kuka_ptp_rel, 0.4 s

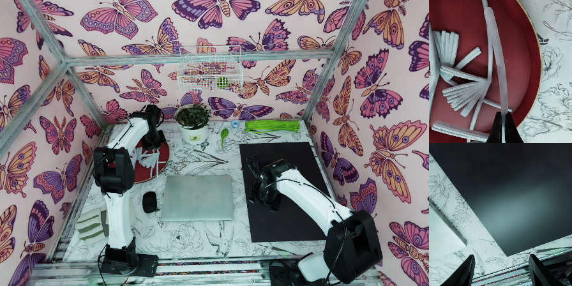R joints 30 87 66 -69 0 53, 223 -174 108, 0 1 -100, -37 -93 -1, 60. L joints -2 128 113 -65 -7 -30, 481 312 86, 19 11 -98, 48 -88 0, 4. Camera -102 -29 881, 62 6 -78, 8 -100 -2

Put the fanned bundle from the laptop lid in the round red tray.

R: GRIP(60.0)
L: PTP_REL {A1 4.20, A2 7.84, A3 11.06, A4 -2.79, A5 1.21, A6 5.50}
L: GRIP(0.0)
